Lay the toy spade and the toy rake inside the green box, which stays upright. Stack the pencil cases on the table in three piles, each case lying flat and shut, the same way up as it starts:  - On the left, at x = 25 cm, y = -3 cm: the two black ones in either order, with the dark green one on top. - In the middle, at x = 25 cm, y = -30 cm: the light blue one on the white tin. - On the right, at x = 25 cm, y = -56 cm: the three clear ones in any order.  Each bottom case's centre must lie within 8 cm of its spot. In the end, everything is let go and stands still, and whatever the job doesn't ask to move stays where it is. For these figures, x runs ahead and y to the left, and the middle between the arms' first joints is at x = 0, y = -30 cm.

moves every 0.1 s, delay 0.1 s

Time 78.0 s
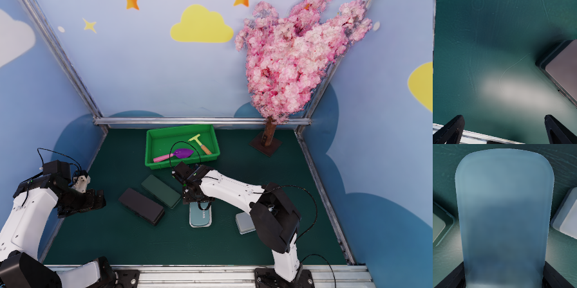C549 R485691337495597524599502511075 L386677322494598518596501527091

R503515499500501496490 L497489511506502501500
R503515499500501496490 L497489511506502501500
R503514499500501496490 L498491509505502501500
R503509499 L498495505503501500500
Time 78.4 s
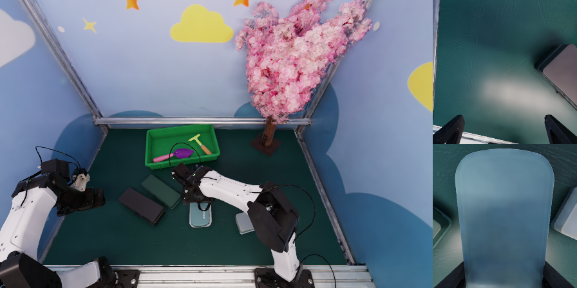C549 R486693337497597523599501510075 L386676324493597521597501526091

R501503500 L499497502
hold
hold
hold
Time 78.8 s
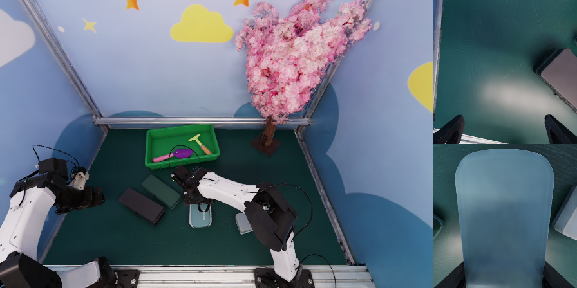C549 R486695337499597524600499510075 L385675325494597523597500525091

hold
R499506500500500501490 L510500504500498500500
R498513501501500502490 L519500509500496500500
R499513500500500501517 L530500514500492500500
R500509499500500500517 L535500517500486501500
